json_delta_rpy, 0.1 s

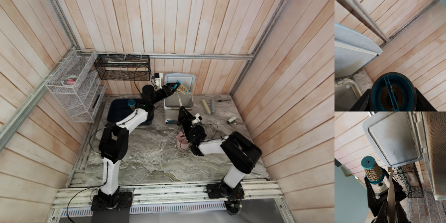R 399 -97 255, 95 17 26, 17 43 -89, 9. L 504 -68 339, 46 -87 17, -59 -16 79, 56. Camera -92 52 865, 61 -8 -79, -9 -100 3

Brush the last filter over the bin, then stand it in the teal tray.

{"right": {"grip": 0.00}, "left": {"position": {"x": 0.0, "y": 0.0, "z": -0.4}, "grip": 0.17}}
